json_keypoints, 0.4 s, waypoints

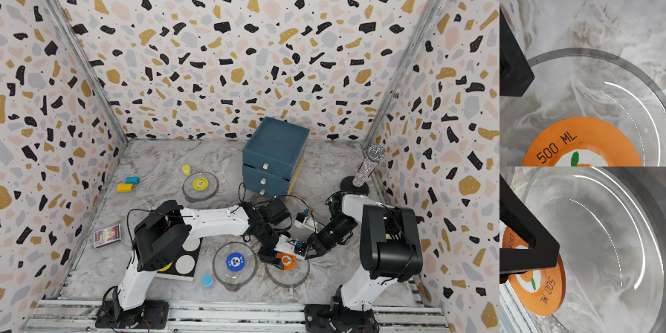R 172 -220 49, -33 59 -74, 47 -58 -67, 0. L 163 -149 48, -24 -52 -82, -91 41 1, 62. Camera -139 -43 866, 64 1 -77, 2 -100 0
{"right": {"points": [210.9, -290.6, 137.7, 167.1, -214.0, 55.8, 176.5, -225.5, 42.4]}, "left": {"points": [192.2, -86.3, 146.7, 125.8, -131.9, 48.9, 200.2, -165.2, 47.8]}}

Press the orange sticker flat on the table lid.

{"right": {"points": [212.8, -290.6, 115.5, 167.4, -214.7, 33.7, 176.7, -226.3, 20.3]}, "left": {"points": [192.4, -92.9, 126.0, 130.3, -141.3, 27.7, 200.3, -170.8, 27.5]}}
